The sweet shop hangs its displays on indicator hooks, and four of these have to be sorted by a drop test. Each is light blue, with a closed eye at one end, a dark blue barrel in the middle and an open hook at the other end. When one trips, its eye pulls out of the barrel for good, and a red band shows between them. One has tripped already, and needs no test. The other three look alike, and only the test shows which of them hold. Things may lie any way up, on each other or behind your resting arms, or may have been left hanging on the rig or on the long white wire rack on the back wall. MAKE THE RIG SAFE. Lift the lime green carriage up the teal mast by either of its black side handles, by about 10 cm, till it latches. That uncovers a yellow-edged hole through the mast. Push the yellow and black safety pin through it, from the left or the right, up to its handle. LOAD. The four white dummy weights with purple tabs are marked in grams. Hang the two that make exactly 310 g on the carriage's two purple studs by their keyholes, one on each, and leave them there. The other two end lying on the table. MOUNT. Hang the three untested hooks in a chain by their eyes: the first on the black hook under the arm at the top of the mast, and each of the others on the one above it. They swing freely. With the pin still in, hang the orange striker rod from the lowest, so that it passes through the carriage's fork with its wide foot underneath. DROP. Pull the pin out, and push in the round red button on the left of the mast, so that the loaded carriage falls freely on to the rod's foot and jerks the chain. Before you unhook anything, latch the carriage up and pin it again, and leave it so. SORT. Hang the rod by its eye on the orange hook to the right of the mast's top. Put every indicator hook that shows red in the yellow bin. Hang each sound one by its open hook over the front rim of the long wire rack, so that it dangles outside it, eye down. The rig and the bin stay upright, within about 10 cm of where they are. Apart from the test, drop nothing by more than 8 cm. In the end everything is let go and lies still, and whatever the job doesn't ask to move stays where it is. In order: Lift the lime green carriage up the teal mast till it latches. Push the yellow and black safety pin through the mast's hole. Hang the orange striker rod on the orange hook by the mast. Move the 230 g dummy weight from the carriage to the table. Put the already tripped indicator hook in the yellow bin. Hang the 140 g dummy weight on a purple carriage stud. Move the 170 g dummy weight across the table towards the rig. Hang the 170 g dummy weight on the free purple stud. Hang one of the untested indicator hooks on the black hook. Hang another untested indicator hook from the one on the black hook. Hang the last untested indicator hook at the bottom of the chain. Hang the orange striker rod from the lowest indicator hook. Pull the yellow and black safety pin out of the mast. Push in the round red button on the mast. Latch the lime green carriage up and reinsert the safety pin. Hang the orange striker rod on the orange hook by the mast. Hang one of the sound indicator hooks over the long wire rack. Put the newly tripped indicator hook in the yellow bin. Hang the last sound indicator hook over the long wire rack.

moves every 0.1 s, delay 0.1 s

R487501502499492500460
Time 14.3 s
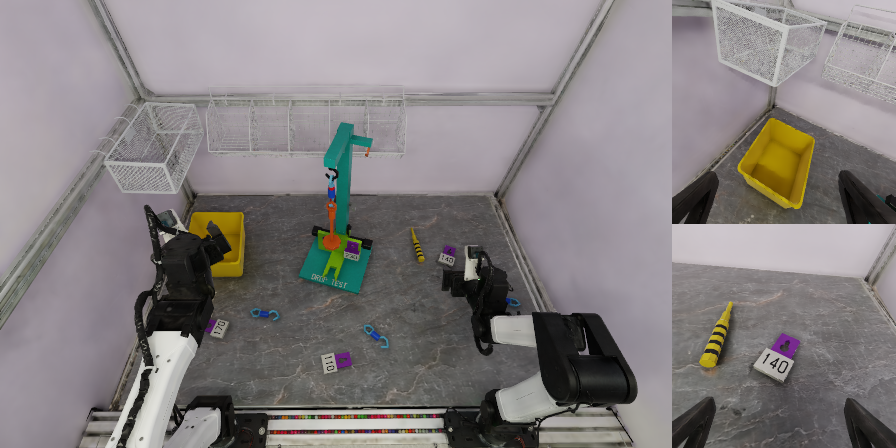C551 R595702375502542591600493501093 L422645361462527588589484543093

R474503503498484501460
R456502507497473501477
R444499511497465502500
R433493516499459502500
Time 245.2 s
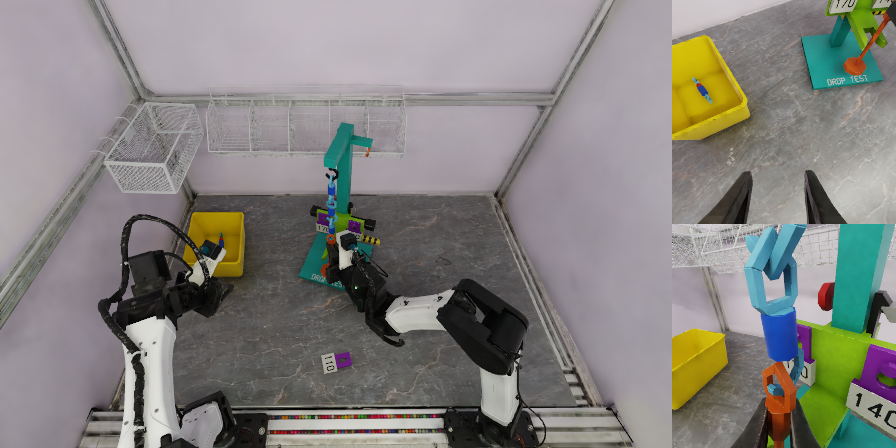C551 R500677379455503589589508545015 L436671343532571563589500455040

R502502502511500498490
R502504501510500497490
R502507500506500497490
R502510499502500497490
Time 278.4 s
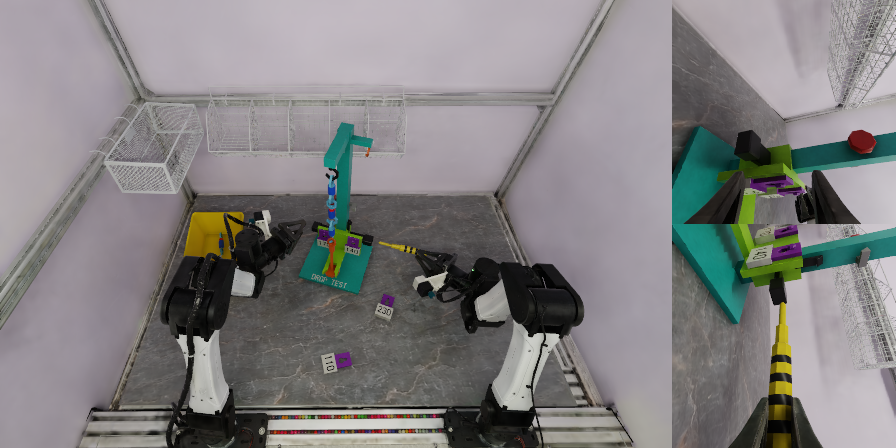C551 R563695382428510569505402519017 L480690399568507573519402491051

L507519508491501481500
L506509509496501487500
L504498504500501492500
L504493501502501495500
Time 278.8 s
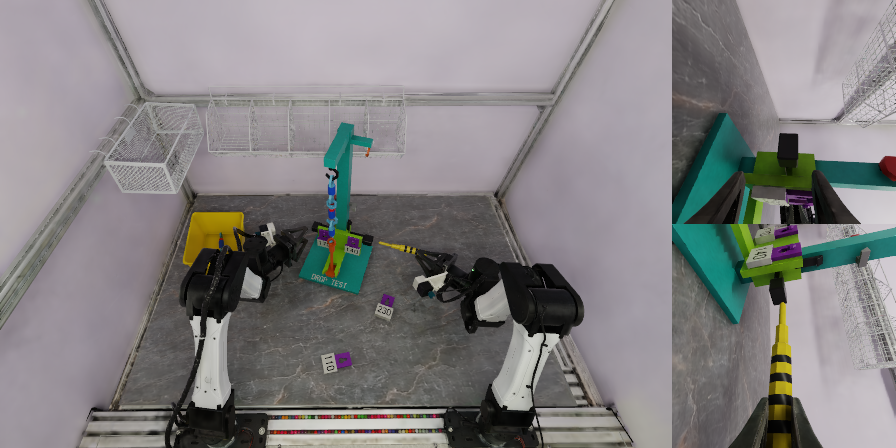C551 R563695382428510569505402519017 L480699402568507573507400503051

L504492498503501496500
L504493498503501497500
L504494497503501498500
L504496497502501498500
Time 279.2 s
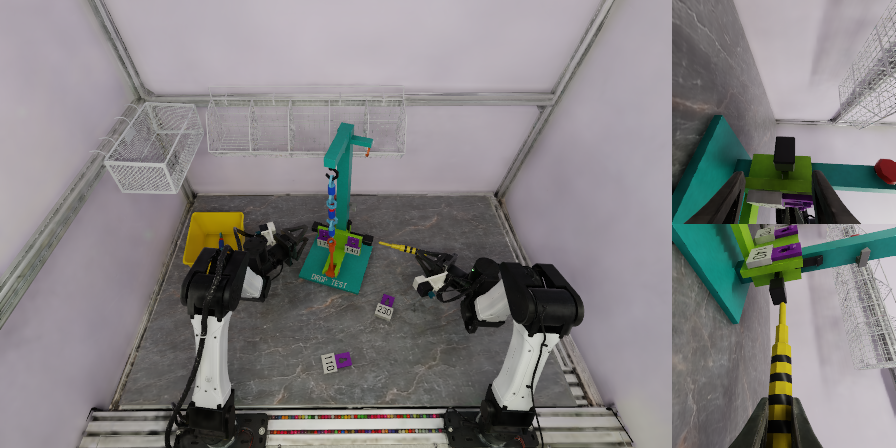C551 R563695382428510569505402519017 L481698403568505573504400502051

L503497497
L502499498
L500501498
L500502498
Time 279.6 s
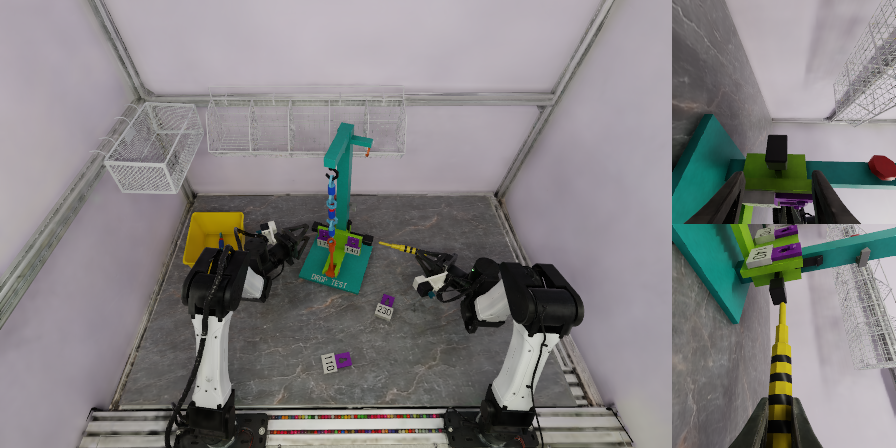C551 R563695382428510569505402519017 L482696402568502573503400500051

L500503498
L500503498
L500504498
L500503499
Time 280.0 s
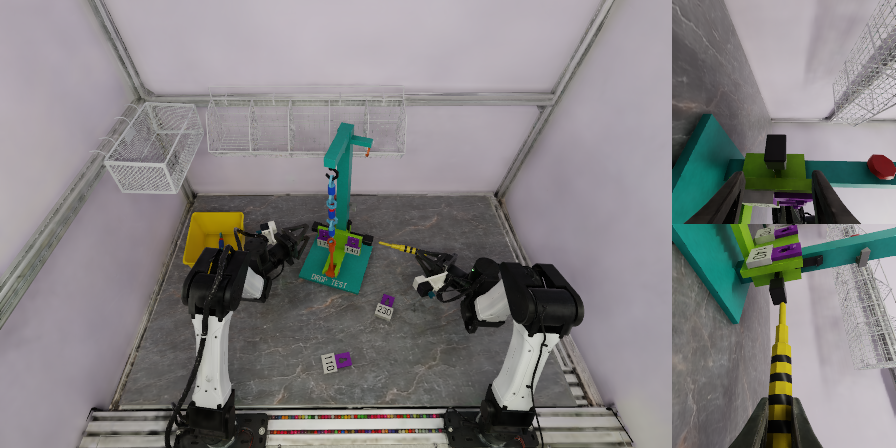C551 R563695382428510569505402519017 L482696402569502573502400500051

L500502499
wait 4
L506501506
L510501511
L513500515
L509499513
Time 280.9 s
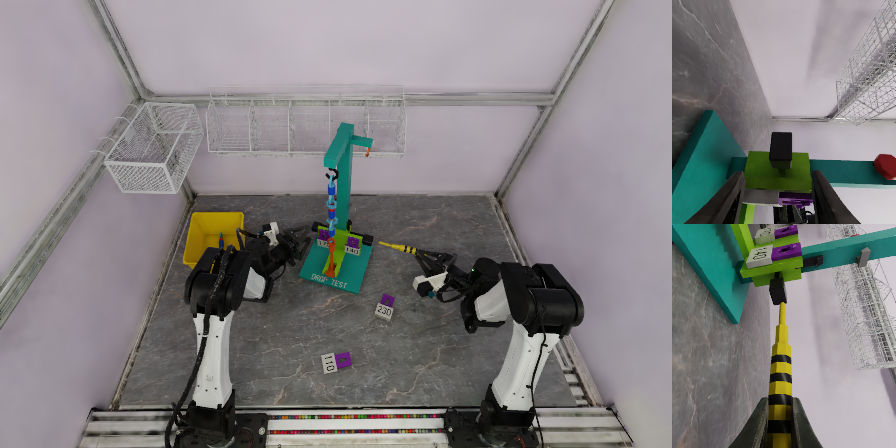C551 R563695382428510569505402519017 L484697403570502572503400501051

L505498513
L503499513
L503499514
L504499514
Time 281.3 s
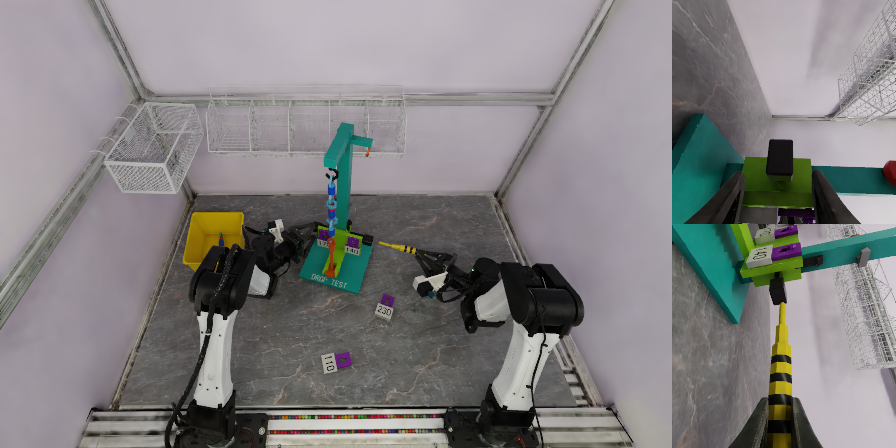C551 R563695382428510569505402519017 L487697405570502571503400500051

L504499513
L504499513
L503498512
L501498510
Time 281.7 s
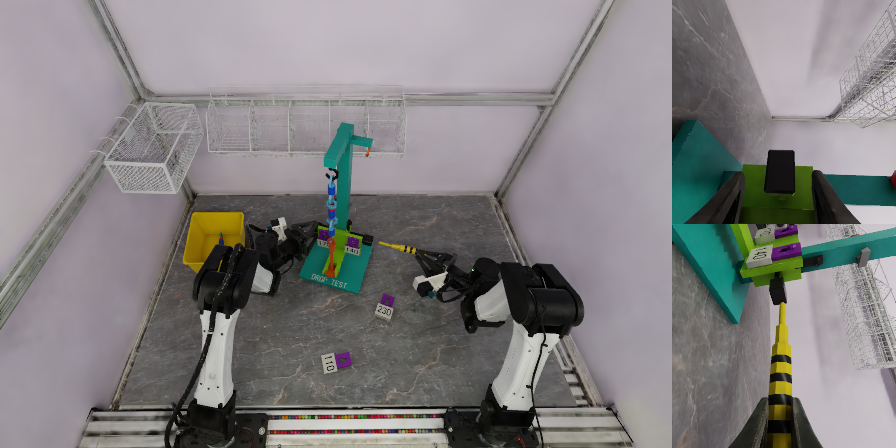C551 R563695382428510569505402519017 L489697407571502571503400501051

L499498508
L498498507
L498498507
L498498507
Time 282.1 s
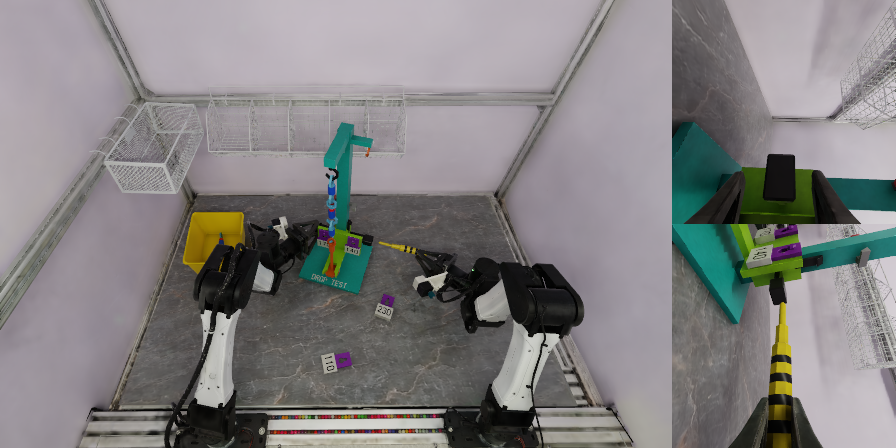C551 R563695382428510569505402519017 L489697408570503571503400501051

L498498505
L499499503
hold
hold
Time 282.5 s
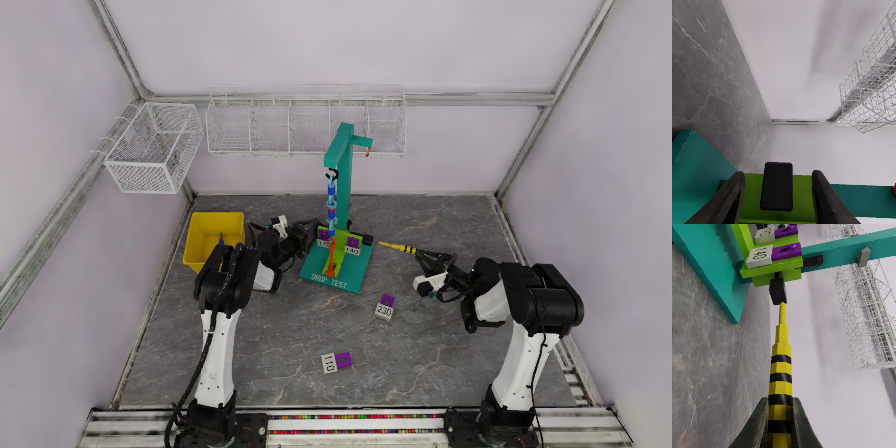C551 R563695382428510569505402519017 L489697409569503572503400501051

hold
hold
L500500500500501499460
L500500500500501499460
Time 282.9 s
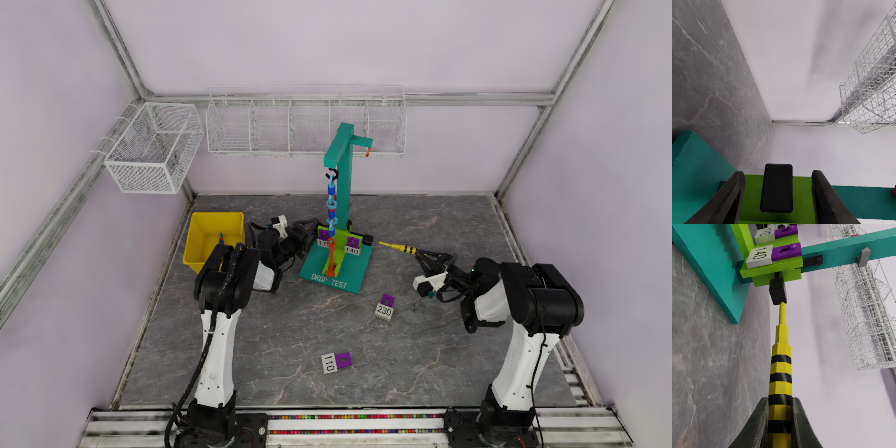C551 R563695382428510569505402519017 L489697409569503573503400501034

L500500500500501500476
L500501499500501500489
L500500500500501500489
L500500500500500500489
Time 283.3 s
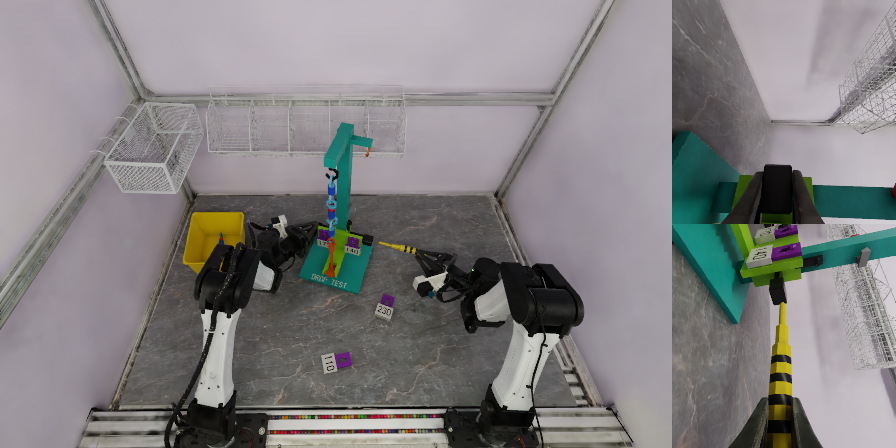C551 R563695382428510569505402519017 L489697409569502572502400500021

L499500500
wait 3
L500487499
L500473499
L500460498
L500448498
L500436498
